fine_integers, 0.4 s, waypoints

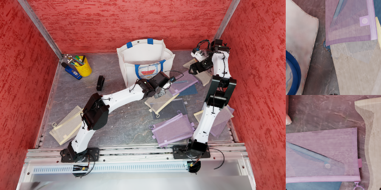R 481 -390 129, 28 27 -92, 46 -88 -11, 92. L 359 -150 126, 53 -33 -78, -82 -45 -36, 2. Camera -115 -40 934, 47 -1 -88, -3 -100 -1
48086,-39034,12925,-28231,-6586,-5035,9156,35942,-15021,12574,-24466,16389,-10316,172

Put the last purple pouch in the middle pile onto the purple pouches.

50801,-38633,6480,-27632,-7289,-5559,9224,38211,-17582,7918,-24762,15745,-10373,140
